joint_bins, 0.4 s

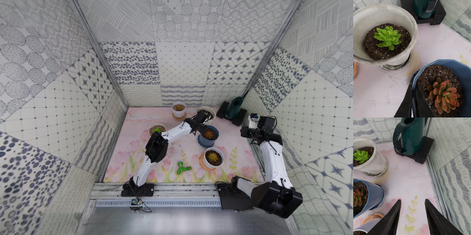R joints -22 65 63 -47 -7 -8, 306 -397 233, 64 -12 -76, -18 -98 1, 45. L joints -49 130 115 -33 -1 -4, 398 -148 139, 42 -49 -76, -71 -70 6, 7. Camera -98 55 887, 62 0 -78, 0 -100 0

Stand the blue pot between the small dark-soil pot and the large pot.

128 128 128 128 128 128 130 128 128 128 128 127 128 0
